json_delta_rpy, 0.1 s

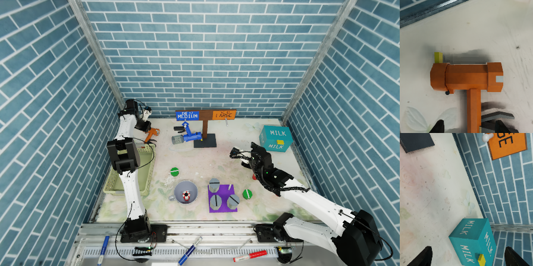R 329 -189 210, 91 0 -42, 39 -35 85, 72. L 564 393 108, 46 -8 -88, -33 -94 -9, 48. Camera -128 61 883, 64 -1 -77, 0 -100 1

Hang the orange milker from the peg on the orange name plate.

{"right": {"grip": 0.77}, "left": {"position": {"x": 0.3, "y": 1.3, "z": -2.1}, "rotation": {"roll": 0.0, "pitch": 0.2, "yaw": 0.2}}}
